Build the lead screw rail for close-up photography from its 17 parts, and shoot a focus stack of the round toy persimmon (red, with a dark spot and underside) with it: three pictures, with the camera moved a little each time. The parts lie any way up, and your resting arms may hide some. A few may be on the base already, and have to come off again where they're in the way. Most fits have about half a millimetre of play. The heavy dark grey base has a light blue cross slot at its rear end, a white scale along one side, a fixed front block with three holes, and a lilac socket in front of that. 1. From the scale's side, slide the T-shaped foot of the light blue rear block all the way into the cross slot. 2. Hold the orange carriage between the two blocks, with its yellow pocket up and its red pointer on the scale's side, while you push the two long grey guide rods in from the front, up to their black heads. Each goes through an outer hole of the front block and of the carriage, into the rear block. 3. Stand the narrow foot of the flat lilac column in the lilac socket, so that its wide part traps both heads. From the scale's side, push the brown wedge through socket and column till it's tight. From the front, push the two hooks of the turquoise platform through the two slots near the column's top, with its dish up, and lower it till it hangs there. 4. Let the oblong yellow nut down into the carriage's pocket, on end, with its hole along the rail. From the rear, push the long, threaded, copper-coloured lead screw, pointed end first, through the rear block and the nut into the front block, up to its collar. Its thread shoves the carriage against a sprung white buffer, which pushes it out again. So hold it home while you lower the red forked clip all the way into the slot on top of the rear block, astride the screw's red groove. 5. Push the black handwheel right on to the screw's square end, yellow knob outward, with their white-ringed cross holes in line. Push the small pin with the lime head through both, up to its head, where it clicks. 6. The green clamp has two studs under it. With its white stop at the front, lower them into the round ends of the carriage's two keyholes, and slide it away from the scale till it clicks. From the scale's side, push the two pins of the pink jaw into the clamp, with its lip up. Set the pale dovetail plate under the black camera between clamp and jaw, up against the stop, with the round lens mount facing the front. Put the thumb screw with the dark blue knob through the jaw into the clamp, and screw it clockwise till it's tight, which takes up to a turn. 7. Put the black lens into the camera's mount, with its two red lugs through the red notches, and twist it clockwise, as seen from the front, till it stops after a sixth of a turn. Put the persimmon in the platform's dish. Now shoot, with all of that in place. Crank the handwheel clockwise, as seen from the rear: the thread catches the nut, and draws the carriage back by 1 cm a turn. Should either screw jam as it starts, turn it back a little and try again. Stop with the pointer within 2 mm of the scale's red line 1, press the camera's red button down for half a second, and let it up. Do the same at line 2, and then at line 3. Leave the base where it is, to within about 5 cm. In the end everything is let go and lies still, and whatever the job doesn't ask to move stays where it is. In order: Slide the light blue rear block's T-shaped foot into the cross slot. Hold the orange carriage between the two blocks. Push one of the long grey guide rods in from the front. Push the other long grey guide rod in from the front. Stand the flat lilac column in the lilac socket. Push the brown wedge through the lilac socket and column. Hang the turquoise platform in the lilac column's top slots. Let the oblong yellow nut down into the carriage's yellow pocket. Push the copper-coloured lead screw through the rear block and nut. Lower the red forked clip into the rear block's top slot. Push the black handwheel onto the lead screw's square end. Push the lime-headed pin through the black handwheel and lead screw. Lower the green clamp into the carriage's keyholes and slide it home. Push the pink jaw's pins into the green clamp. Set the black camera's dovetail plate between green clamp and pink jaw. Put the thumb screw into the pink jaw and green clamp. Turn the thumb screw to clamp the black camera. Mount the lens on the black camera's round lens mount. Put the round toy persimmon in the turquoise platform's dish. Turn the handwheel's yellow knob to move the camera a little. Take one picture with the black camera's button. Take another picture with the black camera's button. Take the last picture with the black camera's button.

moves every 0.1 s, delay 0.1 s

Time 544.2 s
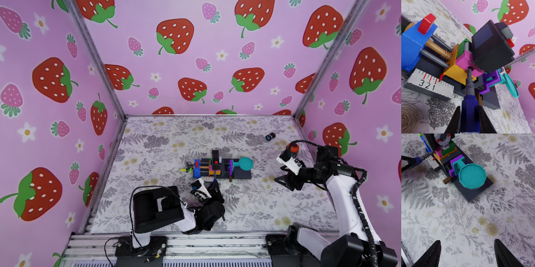C550 R583678341447574541563502577063 L517702344523525594571430501020

L500499502
L500499503
L500499504
L501499503
L501499502
hold
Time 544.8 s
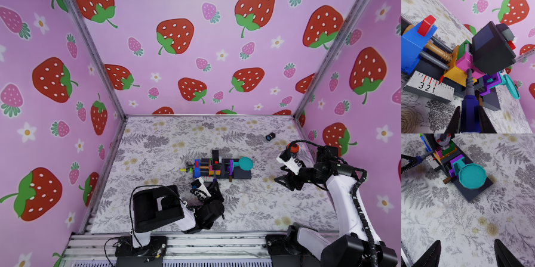C550 R583678341447574541563502577063 L517702345523525594572430501020

hold
L501499504
L500499506
L500498507
L501499508
L501499509
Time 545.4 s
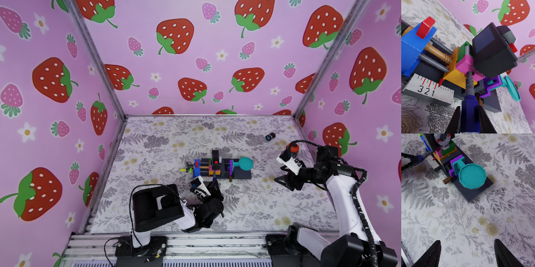C550 R583678341447574541563502577063 L516702347524525594571430501020

L502499509
L502499510
L502499510
L502499510
L502499511
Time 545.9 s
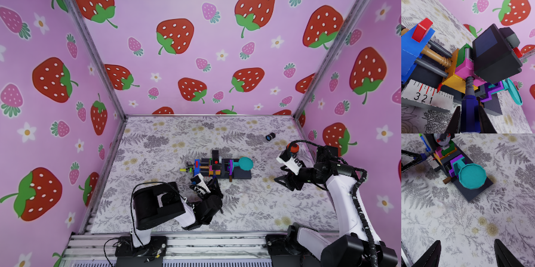C550 R583678341447574541563502577063 L517702350524526594571430500020

L502498512
L500500500500500500490
hold
L500500500
hold
L499500500500500500526
L499500500500500500526
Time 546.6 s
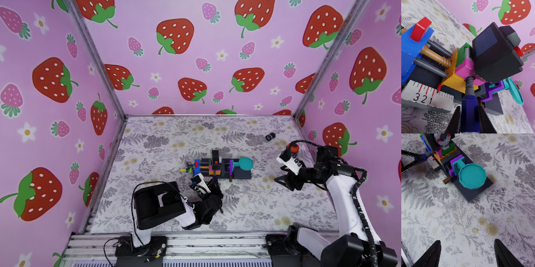C550 R583678341447574541563502577063 L517702350525526593572431500022

L500500500500500500522
hold
hold
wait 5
L496499488
L492498477499500501500
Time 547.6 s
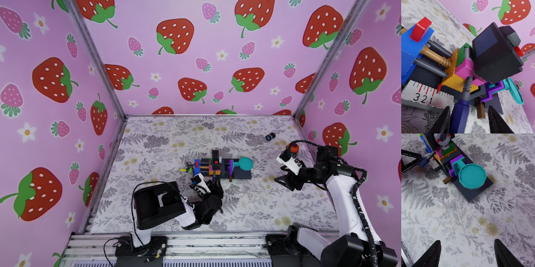C550 R583678341447574541563502577063 L516703349525526593572431500044

L489495470498501501500
L492489467498501499500
L494490478
L500496492494503500500
L505501502489508502500
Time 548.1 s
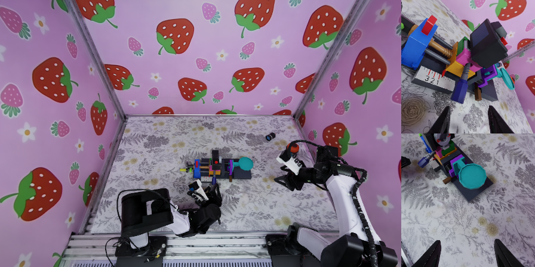C550 R583678341447574541563502577063 L515701340528528592573432499044

L507500502490508501500
L511500502488512501500
L514504498486516503500
L514505498483518503500
L514503497482519502500
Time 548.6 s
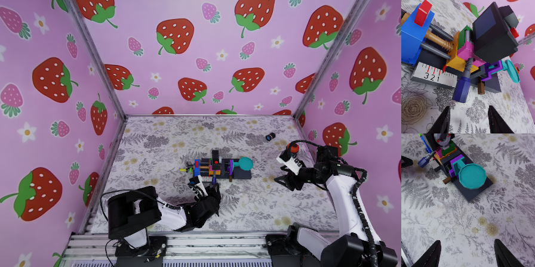C550 R583678341447574541563502577063 L516702342538543582575434500044

L514502493481521501500
L512503490480522501500
L510501487479522500500
L509498485479522498500
L508499487481521497463
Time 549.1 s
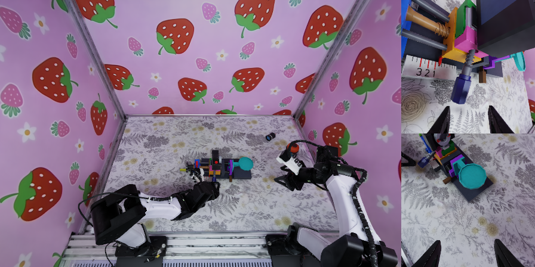C550 R583678341447574541563502577063 L517704342552560560575434501044

L506501489482519496463
L506501491486516497481
L508497492491512497500
L510493492496509497500
L510492494499506497500
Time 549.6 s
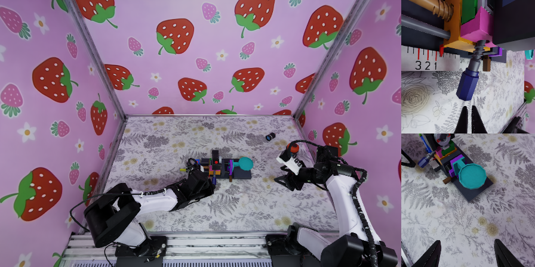C550 R583678341447574541563502577063 L517706341561568542574433502005

L508492498500504497500
L507492500500502498500
L506492500
L506492501
L506492501
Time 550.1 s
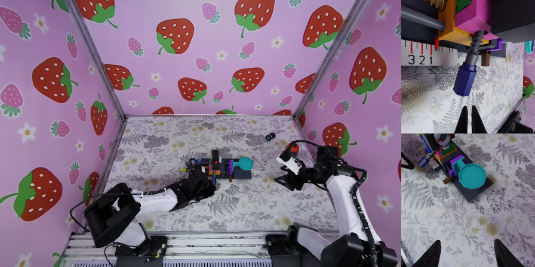C550 R583678341447574541563502577063 L517706340562568540573432501005

L505492501
L503495500
L501498500
hold
hold
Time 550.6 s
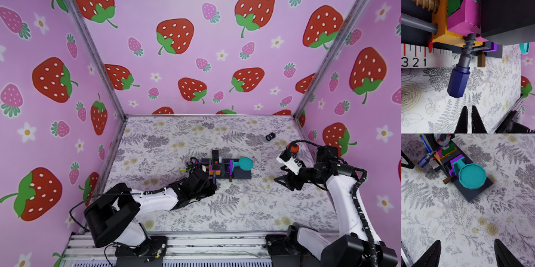C550 R583678341447574541563502577063 L518704340563567540573431500005

L501498500
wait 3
L500498504
L500498506
L501499506
L500501507501501500500
L499503508
L499504508
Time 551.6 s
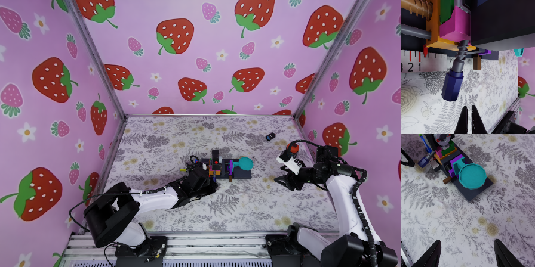C550 R583678341447574541563502577063 L519702342564565540572430500005

L500505509
L501505508
L500506507
L500506507
L500506508
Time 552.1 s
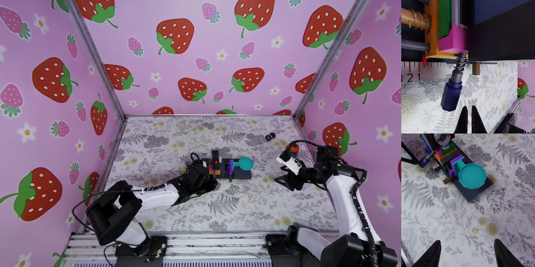C550 R583678341447574541563502577063 L519702345564565540571430499005

L500506507
L500506508
L500506508
L500507507
L500507508
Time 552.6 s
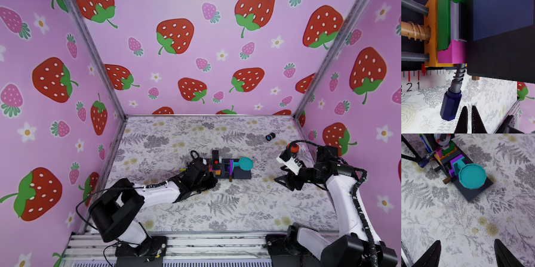C550 R583678341447574541563502577063 L519702348564565541571430499005

L499507508
L499507507
L499506507
L500507507
L499507507
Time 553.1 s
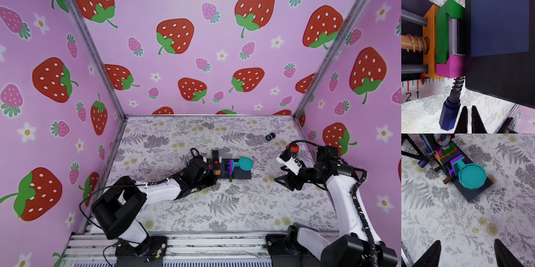C550 R583678341447574541563502577063 L520701351565565541571430499005

L499508504
L498509501
L499509497
L499510494
L499510491
L498510490
L497510487
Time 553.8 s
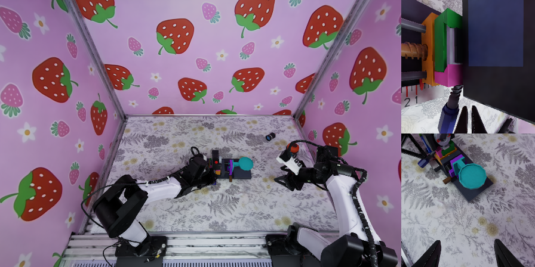C550 R583678341447574541563502577063 L520701352565564541571430498005

L497510485
L496508487499499500500
L497505494
L498503500499499500500
L499502501
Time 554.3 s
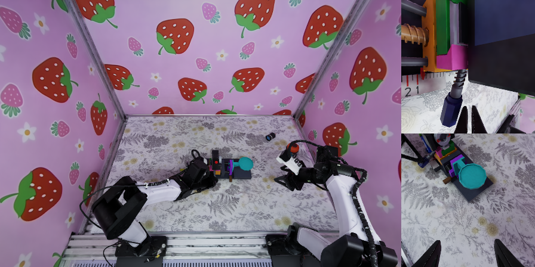C550 R583678341447574541563502577063 L520703349565566539572430498005

L499503501
L499503500
L499503501
L499503501
L499503500
L499502500
L499502500
L499502500
L500502500
L500502500
L500502500
L499502500
L500502500
L500502500
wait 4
L502487499501500499537
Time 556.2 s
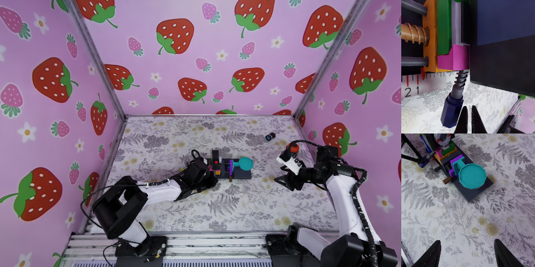C550 R583678341447574541563502577063 L520703349565566539572430499005

L505474498501500499537
L506470498508498503520
L502474498514496508500
L501488496518495512500
L497498499520493514500
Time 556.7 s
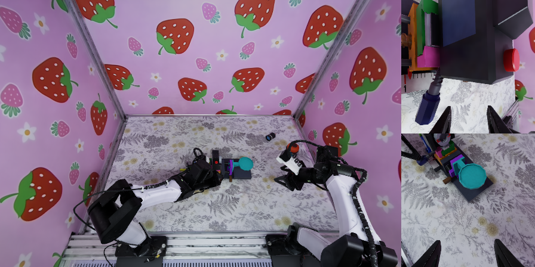C550 R583678341447574541563502577063 L523696347563564545574433493042

L494501503522491515500
L492503504523491515500
L491504505523490515500
L490505505523490515500
L489504503523489515500
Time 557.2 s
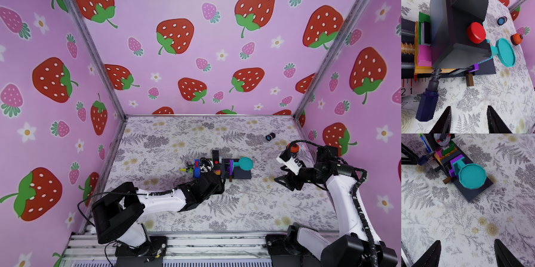C550 R583678341447574541563502577063 L523698346548559565584448484042

L489502502523489515500
L488501500524489515500
L486501499524488515500
L484502497523488515500
L483501496523487515500
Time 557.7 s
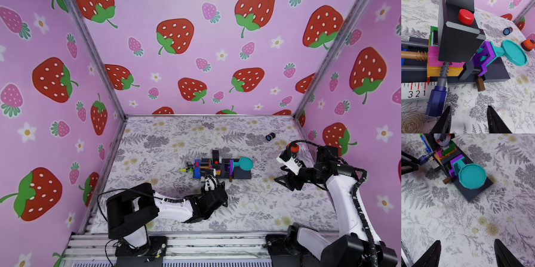C550 R583678341447574541563502577063 L522701343533546582593468481042

L481502494523487515500
L480503494522487514500
L482500496517490511500
L484499500513491509500
L488498502510492507500
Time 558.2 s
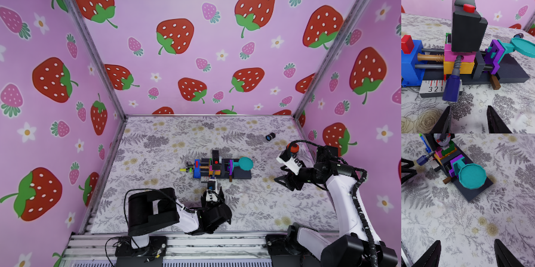C550 R583678341447574541563502577063 L518704341518531593598484486042

L490503502509494507500
L491507500507495508500
L492506500507496507500
L492503499506497506500
L493500498504498504500
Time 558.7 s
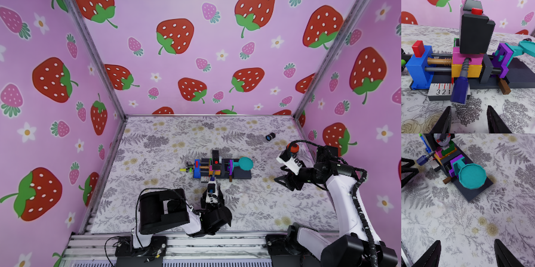C550 R583678341447574541563502577063 L516706342512524596599490490042

L495497498503498502500
L496496498
L496498498501499502500
L496499498501499503500
L496499498501499503500
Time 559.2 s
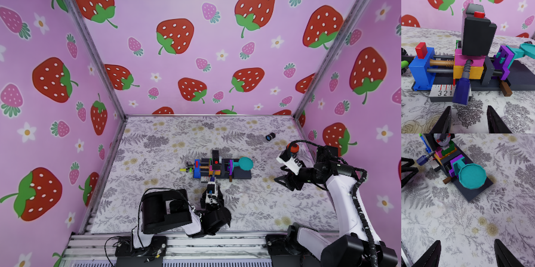C550 R583678341447574541563502577063 L516706342511522597599489491042

L496499498501499503500
L496499498501499503500
L496500498501499503500
L497500498500500503500
L497500499
hold
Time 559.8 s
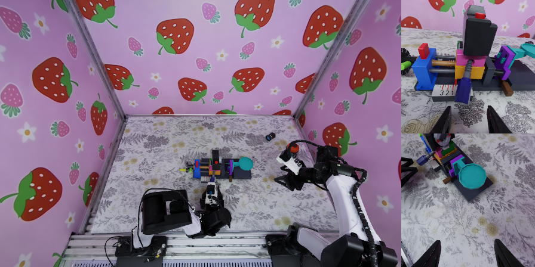C550 R583678341447574541563502577063 L515706341510522597599491492042

hold
L501498500
L501498500
hold
hold
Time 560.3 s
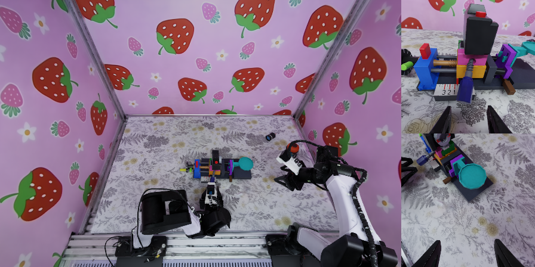C550 R583678341447574541563502577063 L515706341510522597599492492042

hold
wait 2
L499501503501502501500
L498501505502504502500
L497502507503505502500
L498503509503507502500
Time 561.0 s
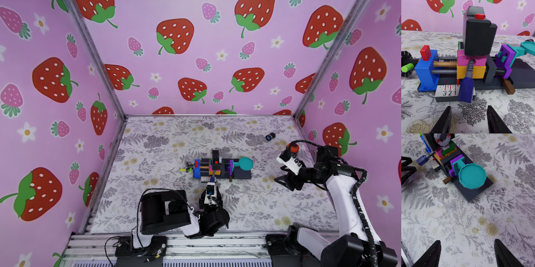C550 R583678341447574541563502577063 L514705342513520597599494488042

L500504509502505502500
L500504508503507503500
L501503508505510504500
L500505507505510504500
L503503508504507502500
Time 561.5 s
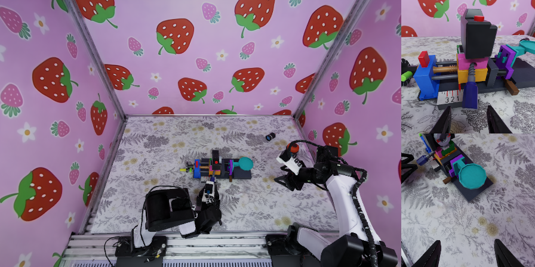C550 R583678341447574541563502577063 L512707344519518597598501481042

L509497508503505498500
L510496509502504497500
L510498510501503497500
L509501511501502498500
L508503511
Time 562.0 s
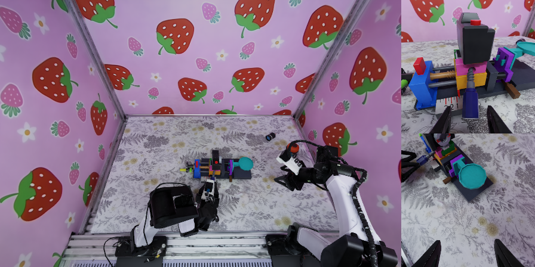C550 R583678341447574541563502577063 L514704346522515597598499478042

L506505510
L505505510
L506505511
L506505510
L504507506
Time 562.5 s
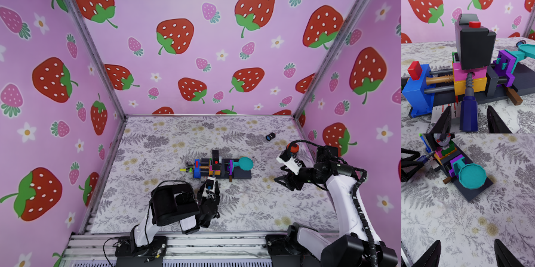C550 R583678341447574541563502577063 L515705349521515597598499479042

L501508501499502501500
L499509500
L499508500
L500507500
L501507500
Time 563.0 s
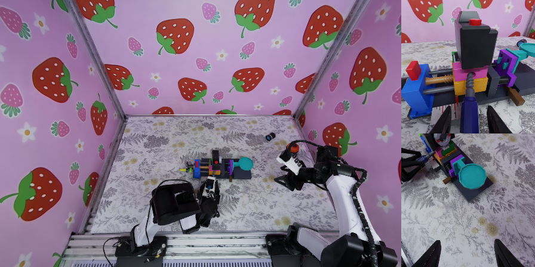C550 R583678341447574541563502577063 L515705349521515596598500478042

L501507501
L500506501
L500504501
hold
hold
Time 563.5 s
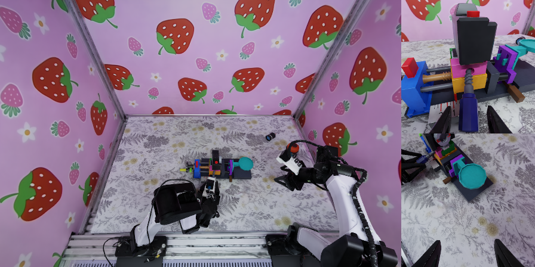C550 R583678341447574541563502577063 L515707349523516596597500477042

L499500501500499500460
L499500500500499500460
L499500500500499501480
L499500500500499501480
L499500500500499500480
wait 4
L501498499498498500490
L502496497496497500490
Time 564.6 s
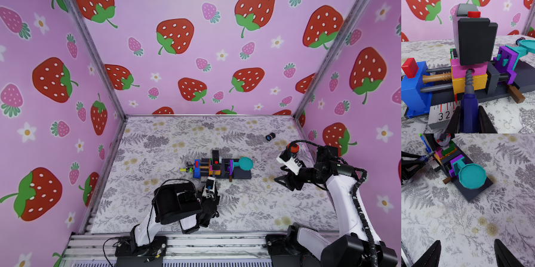C550 R583678341447574541563502577063 L515707350523516596597500477020

L503495496494495500490
L502495497495495499490
L503494497493494499490
L504492497491492499490
L504492497491493499490
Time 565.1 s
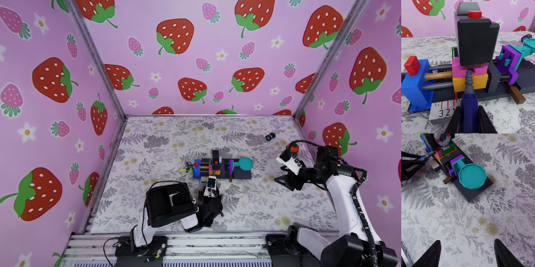C550 R583678341447574541563502577063 L515706349516523596599500484020

L503492497490493500490
L503491496490492499490
L503492497492493499490
L502492496491493499490
L503492496490493499490
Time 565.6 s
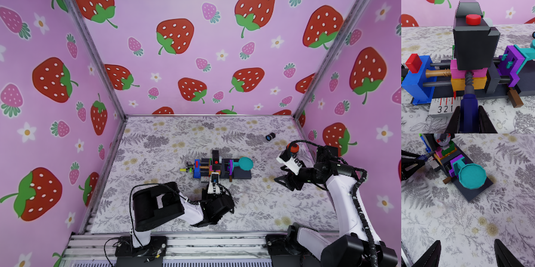C550 R583678341447574541563502577063 L517705349507534594600500492020

L503491496491493499490
L502492496491494499490
L499496497494496500490
L498497499496498500490
L499497499
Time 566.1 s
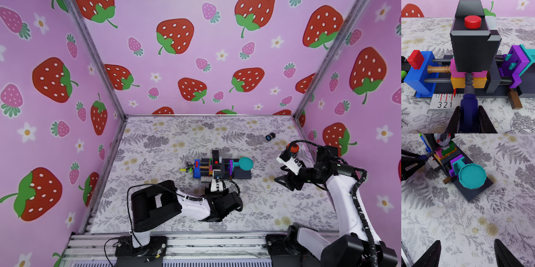C550 R583678341447574541563502577063 L517704349499542591600502500020

L501495500
L502495499
L502495499
L502495499
L502495499
L502495499
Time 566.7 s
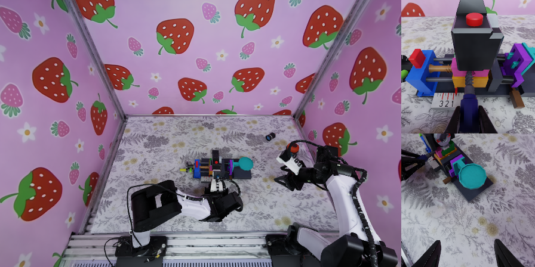C550 R583678341447574541563502577063 L517704349499543590600502500020

L502496499
L502496500
L502497500
L502497501
L502497501
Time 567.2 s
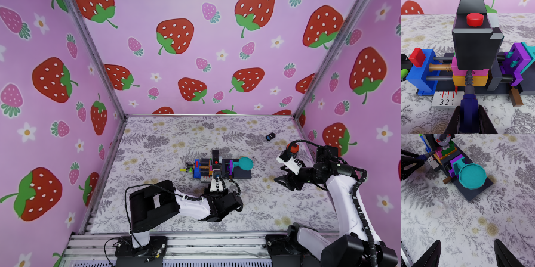C550 R583678341447574541563502577063 L517703349500544590600502499020

L502497501
L501497501
L501498501
hold
hold
hold
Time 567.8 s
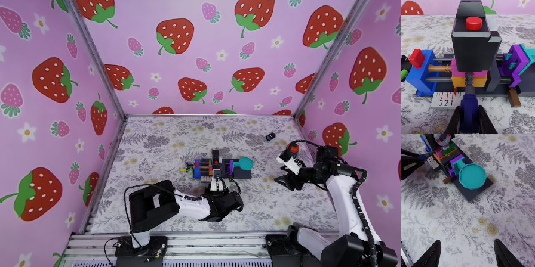C550 R583678341447574541563502577063 L518703349500544590600501499020

hold
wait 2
L499499502501499500490
L498498505
L498496507
L498496508501499499490
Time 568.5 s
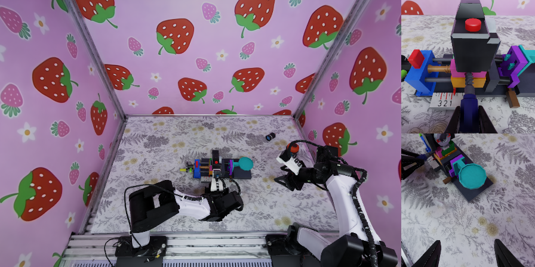C550 R583678341447574541563502577063 L518703349500543590600500500020

L498496509
L498496510502498499490
L498496512
L500500500500500500490
hold
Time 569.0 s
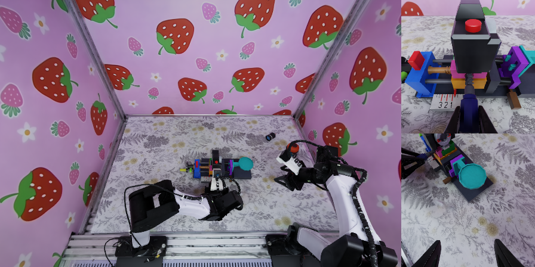C550 R583678341447574541563502577063 L518703350500543590600501499020

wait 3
L498500502501498499490
L497499504501496498490
L497500504501497498490
L497501504501497499490
L497502504
L497502505501498501490
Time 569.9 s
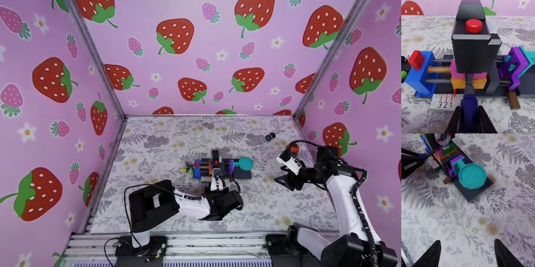C550 R583678341447574541563502577063 L518703350500544590600500500021

L498502506
L499502507501499500490
L499502508
L499502508
L499501508
L498500507
L498500507
L498500507
L498500507
L498500507
L498500507
L498500508
L499500507
L500500500500500500490
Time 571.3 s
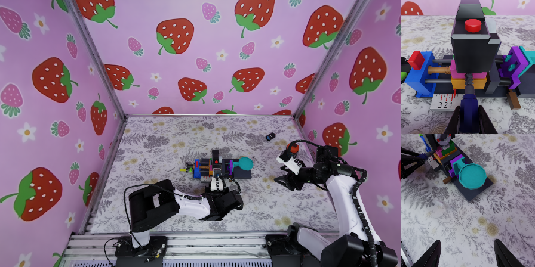C550 R583678341447574541563502577063 L518703350500544590600501499020

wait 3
L501500498
L502500495
L502500494
L501502494
L500503496501499499490
L499503497
L499502498500500500490
L499502498
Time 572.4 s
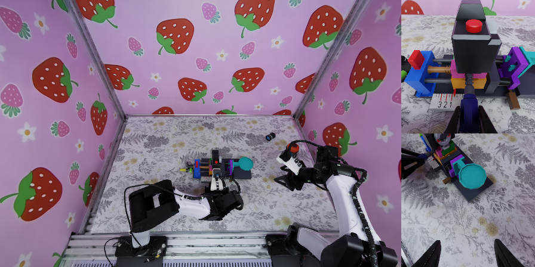C550 R583678341447574541563502577063 L518703349500544590600500500020

L499502498
L500502497
L500502497
L500502497
L500502497
L499502497
L499502498
L499502498
L499502498
L499502498
L499502499
L499502499
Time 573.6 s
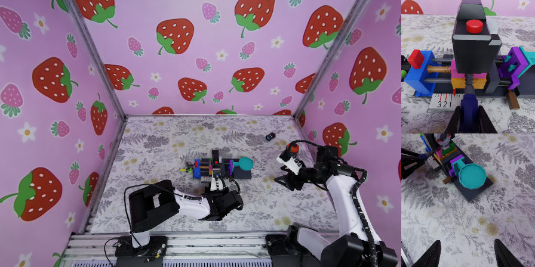C550 R583678341447574541563502577063 L518703349501544590600499500020

L498502499
L498502499
L498502499
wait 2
L498502502499500502490
L496504504
L494505505499500503490
L495506505
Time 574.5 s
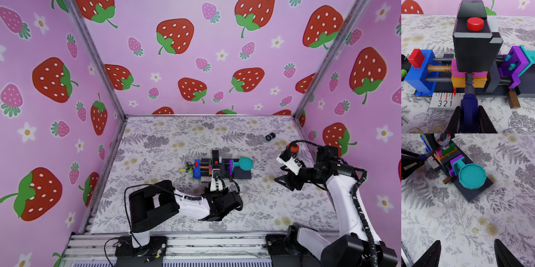C550 R583678341447574541563502577063 L517703349501544590600499500020

L498503506
L500501508
L500501510
L501500511499500501490
L502499512
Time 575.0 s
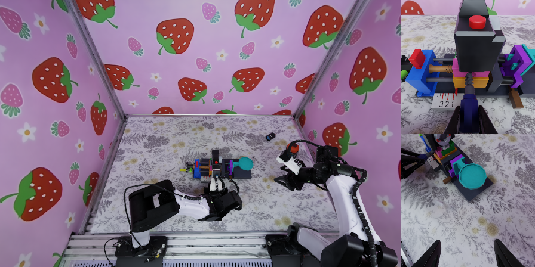C550 R583678341447574541563502577063 L517703349500543590600501499020

L502498515500499499490
L500500500500500500490
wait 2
L498500503
L498500503
L500499502
L501499501
L501498502
L502498502
L503497502
L503497502
L502497502
L502497502
L502497502
L502497502
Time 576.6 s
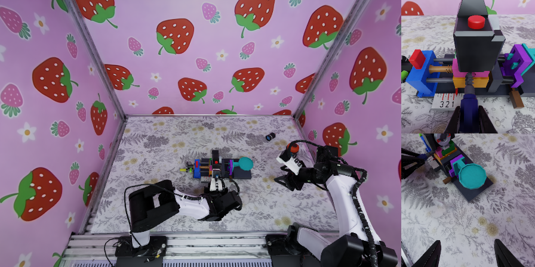C550 R583678341447574541563502577063 L517703349500543590600502499020

L503497502
L503498502
L502498502
L503498502
L503498502
